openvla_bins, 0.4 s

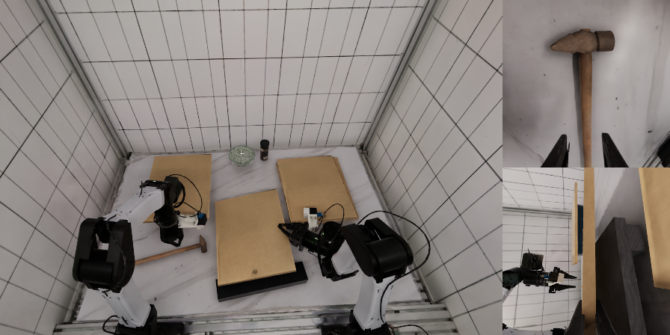R 107 209 914, -83 -29 47, 19 65 74, 10. L -255 248 896, 5 75 66, 27 63 -73, 31. Camera 919, 0 -65 -76

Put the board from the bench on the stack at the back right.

143 101 116 130 121 131 0 128 128 128 128 128 128 87
